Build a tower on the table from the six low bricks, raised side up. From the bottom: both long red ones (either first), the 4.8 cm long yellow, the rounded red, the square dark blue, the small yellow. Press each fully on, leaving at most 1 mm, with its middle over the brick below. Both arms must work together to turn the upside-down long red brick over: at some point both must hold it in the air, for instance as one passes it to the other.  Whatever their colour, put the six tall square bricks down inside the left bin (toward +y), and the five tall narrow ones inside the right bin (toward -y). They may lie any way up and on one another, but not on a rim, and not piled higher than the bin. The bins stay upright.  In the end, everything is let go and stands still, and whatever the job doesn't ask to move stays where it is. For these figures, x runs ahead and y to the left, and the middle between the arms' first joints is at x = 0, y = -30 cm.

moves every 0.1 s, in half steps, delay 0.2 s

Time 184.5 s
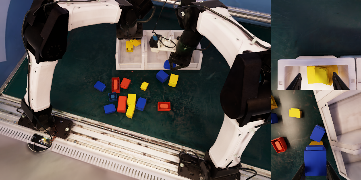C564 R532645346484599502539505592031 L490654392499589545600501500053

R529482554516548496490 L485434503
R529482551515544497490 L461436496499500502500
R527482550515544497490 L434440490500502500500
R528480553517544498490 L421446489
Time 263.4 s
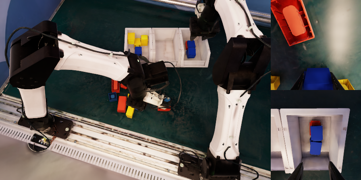C564 R559646379500599517600500499041 L502666315512599494466498406042

L496360528501478498490
L486400545500462504490
L476448558498450508490
L475468568498442508490
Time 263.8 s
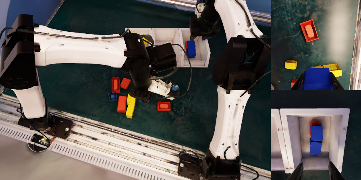C564 R559646379500599517600500499041 L507646317518598495471500404042

L482480572501440507490
L488482574502440508490
L492484574503440506490
L491484576504440505490
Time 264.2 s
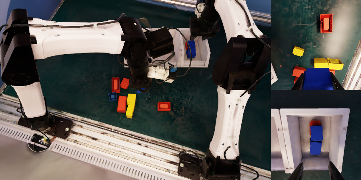C564 R559646379500599517600500499041 L504644326514599497497497400042

L489484576504440505490
L490482577504440505490
L490482577505440503490
L489482576505438503490
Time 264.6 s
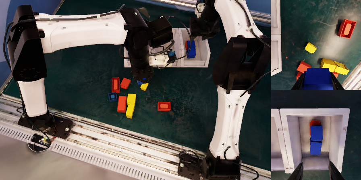C564 R559646379500599517600500499041 L503644336512599500524497403042

L487482575505438503490
L487482575506438501490
L487482575506438501490
L484482576506438501490
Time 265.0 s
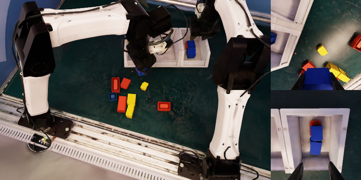C564 R559646379500599517600500499041 L503644346511599503550498413042

L486482577506438501490
L484482576506438501490
L484482576508438502490
L482482575508438502490
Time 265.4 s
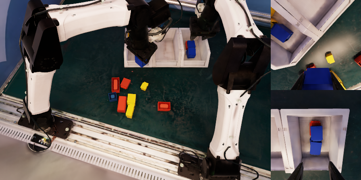C564 R559646380500598517600500499041 L503643356510599507572498431042

L481482574507438499490
L479484573507438499490
L476482574507438499490
L478482575509438500490
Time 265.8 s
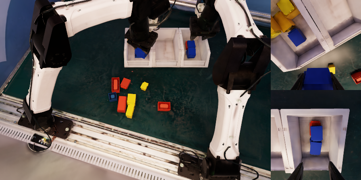C564 R559646380500598517600500499041 L503643366508599511588498453042

L478484570509440500490
L476484562507446499490
L476484551506456501490
L476488542505462503490
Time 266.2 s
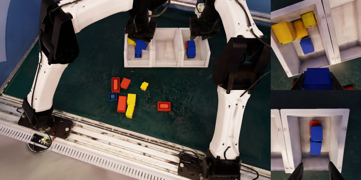C564 R559646380500598517600500499041 L503642375507599514597496478042

L478490538504468505490
L477494533504472505490
L477494528503478506490
L477496524503482506490
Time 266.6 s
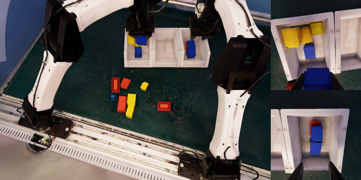C564 R559646380500598517600500499041 L502643379506599515600495491042

L481498521503486506490
L482502520502490508490
L482500520502490508490
L482494520505492507490
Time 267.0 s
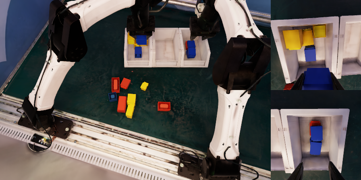C564 R559646380500598517600500499041 L502645380504599514600497496042

L479490516505492507490
L478486515506492506490
L479486516506492506490
L479486516506494506490
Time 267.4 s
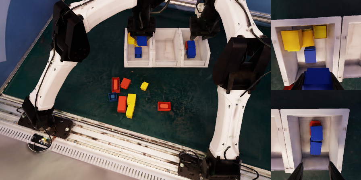C564 R559646380500598517600500499041 L502646381503599513600498496042

L482486515505494503490
L487490511503496502490
L494494503
L500496500
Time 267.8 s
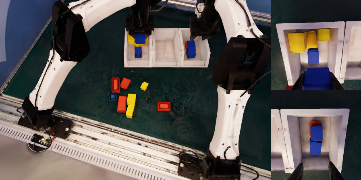C564 R559646380500598517600500499041 L500645383500599515600500499042

L503496499
L504496498
L504498498
L504498498
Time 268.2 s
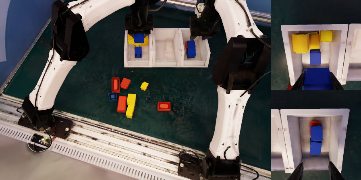C564 R559646380500598517600500499041 L499645383500599516600500500042

L504498498
L503498499
hold
L506520501502502501490
L511540501506502501490
L506564510
L500572516503500502490
L504548516
L502538513504500498490
L501526507
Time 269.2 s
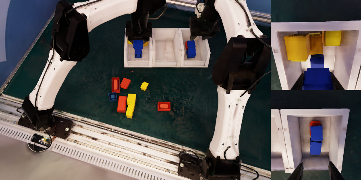C564 R559646380500598517600500499041 L499655383497599515600503500042

L499510506
L498508503502500501514
L496508502502500501511
L493508501501500503510
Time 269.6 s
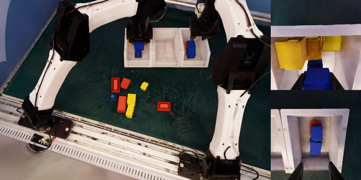C564 R559646380500598517600500499041 L500657384498599516600502500042

L492508498
R496472500504498500535 L490492494498500503500
R492446498512496500535 L491474495498500503500
R469450478509484496518 L492446498
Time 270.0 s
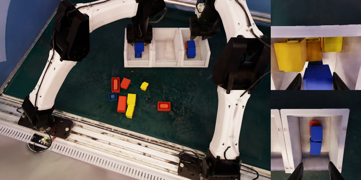C564 R559645380500598518600500499057 L499659384497599516600503500053

R448466459506472494500 L493420501501500498500
R440488456501468494500 L493424501
R431508459499462493500 L459444491501498503500
R435520461498460492500 L431454484501496503500
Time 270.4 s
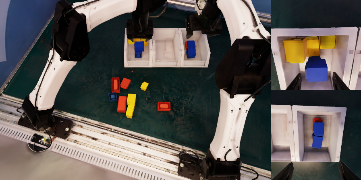C564 R554638374500598521600498507075 L500649385500598518600500500053

R444522461495464493500 L422458483503496502500
R441516462498464492500 L424452491509496496500
R441512462499464493500 L430458494513496494500
R442516453497462494500 L425474490512498495500
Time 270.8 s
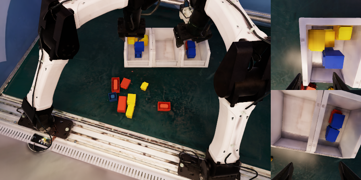C564 R544640367499598518597496525075 L489645381496599516600504503053

R439516454497462494500 L421482489511498497500
R439518454497460494500 L422484492512498495500
R438520451497462494500 L423482493512498495500
R438520451496462495500 L422482492511498497500
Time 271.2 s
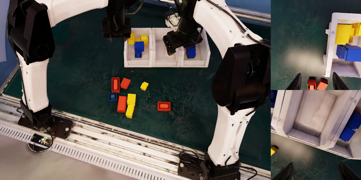C564 R534642360499599515590494543075 L474643377495598518600504507053

R441518450496462495500 L422484492511498497500
R441518450496462495500 L419488488510498499500
R461516464496472495500 L446492494507500499500
R459516463496472495500 L446492494507500499500
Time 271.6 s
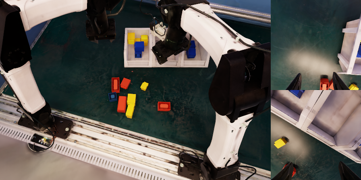C564 R524644352499599513581493559075 L460642374495598521599503511053

R458518457496470495500 L440494491507502499500
R447522447494466494500 L419498484506500501500
R440520440491462495500 L413490483507498499500
R439520445493462496500 L417488485508500498500
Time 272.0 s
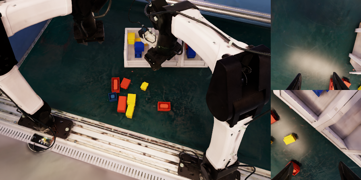C564 R517645346499599511571493570075 L450641371494597522599503513053

R445522443491462495500 L420490482507500499500
R446522442491462495500 L421494480505502499500
R444522441491462495500 L424496480505504499500
R445522439491462495500 L424496480505504499500
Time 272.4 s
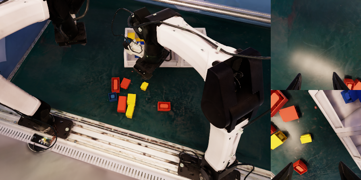C564 R507646339498600509557493582075 L435639368493596525598503518053

R446524437489462496500 L426496481505504499500
R447526435489462496500 L428496482505504499500
R450528435487464495500 L429496483504506498500
R446532433487462495500 L430496481505506496500
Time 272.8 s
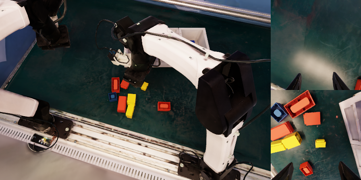C564 R497647332498600508540493591075 L420638364491596527597503523053

R446534433485462494500 L432498482505508496500
R451538437485464494500 L441498482505510496500
R468538454486474492500 L468500491504512498500
R474544465488480493500 L477500496504512498500
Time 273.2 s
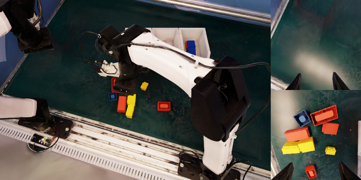C564 R488647324497600507523494597075 L406638360490595529596502527053

R477544471490482494500 L480502495502512497500
R476546470489482496500 L473500494505508496500
R475548472489484496500 L477500496505508496500
R482544476490488497500 L489500499504508498500
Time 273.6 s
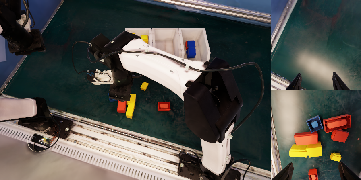C564 R484650320497600505514495599075 L400637359490595529596502526053

R490544481491490495500 L496500502504508498500
R497546482491492495500 L498502503502508497500
R500550479490494494500 L496500502505506496500
R504556477488494493500 L495500501505506496500
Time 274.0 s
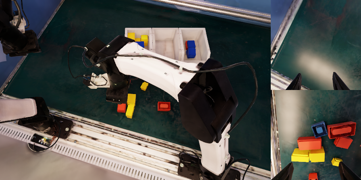C564 R481651320496600505511495599075 L397637358490595530597502525053

R505558475487494490500 L496500502505506496500
R504556477487494490500 L498500503505506496500
R504550477488494493500 L501502505502506497500
R506544478488496493500 L506502506502506497500
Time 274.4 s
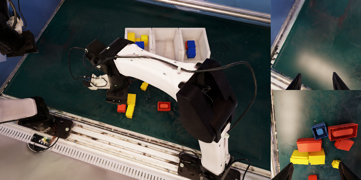C564 R481653320497600505510496599075 L396637357491595530597502525053

R506540478488496493500 L508502507504506498500
R506538478490496494500 L506502506505504496500
R506538478490496494500 L508502507503504495500
R505534480491496492500 L506500506504504498500
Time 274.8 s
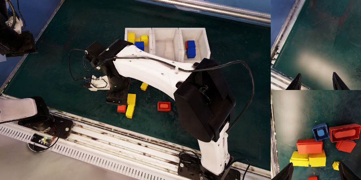C564 R481655319497600504510496599075 L395637357491595530597501525053

R502522488493496496500 L503498506
R501508494 L501498505
hold
hold
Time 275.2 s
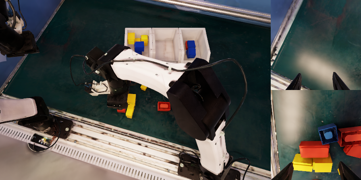C564 R482659317500600500508500600075 L396637358493595531597500523053

hold
R502496501
hold
R502496501
R502496501
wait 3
R496516502502502501500
R491538504503500502500
R491544504
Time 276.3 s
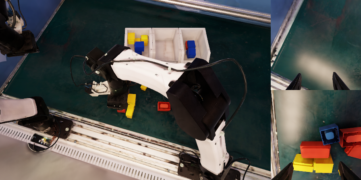C564 R482660316500600499507501600075 L396637358493594532597500523053

R491544504
R489542503
R491544504
R492544502
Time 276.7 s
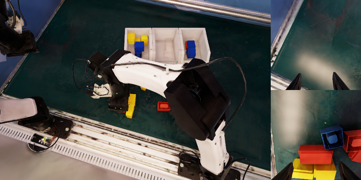C564 R482664316499600500507500600075 L396637358493594532597500523053

R496544500499502497500
R496534500
R496524500
R496518500
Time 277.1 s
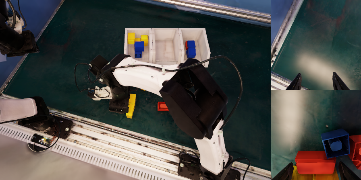C564 R482669316499600500507500600075 L396637358493594532597500523053

R496516500
R496516500
R497516498
R497514498501500498460
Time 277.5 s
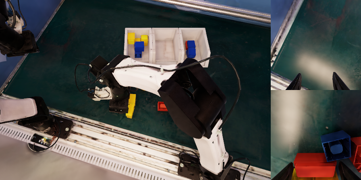C564 R482669316499600500507500600075 L396637358493594532597500523053

R496508500500500500460
R498502499500500500460
R501502498498500499460
R502488497498500499460
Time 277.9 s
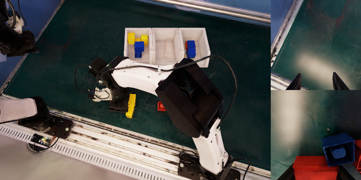C564 R482671316499600500507500600063 L396637358493594532597500523053

R506472494
R505434496498504499490
R503398502502506501490
R519396504502522504490
R540410502504538505490
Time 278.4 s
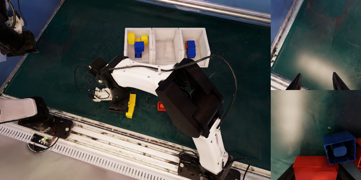C564 R481666316500600499510501600063 L396637358493594532597500523053

R562438496501550503490
R573464493500556500490
R575478497498558499490
R569480500499560502490
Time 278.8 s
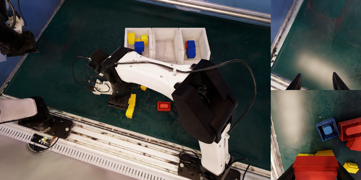C564 R487659315499600500527500596063 L396637358493594532597500523053

R563476503502560504490
R563476503504560505490
R559478506506560506490
R559480506508558507490
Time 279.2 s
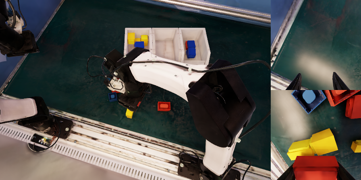C564 R498660314502600498553501585063 L396637358493594532597500523053

R558482508508558507490
R558482508508558507490
R557482509508560507490
R555482508506560506490
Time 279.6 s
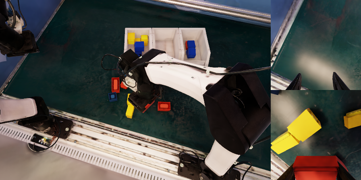C564 R507661313502600498575500566063 L396637358493594532597500523053

R555482508506560506490
R555484508506558506490
R557484505506558506490
R557484505506558506490
